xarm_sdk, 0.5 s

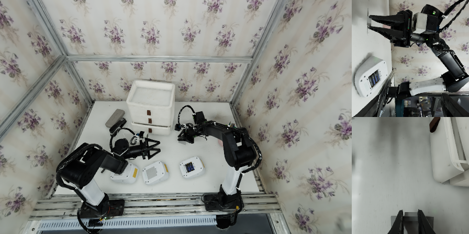R 356 -99 75, 15 69 -71, 99 -13 8, 17. L 251 29 162, 18 -98 -1, 1 -1 100, 71. Camera -145 -16 882, 64 -7 -77, -6 -100 3
right.set_servo_cartesian([356.1, -98.7, 74.8, 173.3, -44.7, 87.2])
right.set_gripper_position(155)
left.set_servo_cartesian([250.8, 29.3, 161.7, 90.5, 0.7, 10.6])
left.set_gripper_position(630)

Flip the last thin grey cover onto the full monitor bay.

right.set_servo_cartesian([348.3, -80.0, 124.5, 218.9, -61.0, 29.7])
right.set_gripper_position(100)
left.set_servo_cartesian([250.6, 29.4, 161.5, 90.5, 0.9, 10.6])
left.set_gripper_position(632)
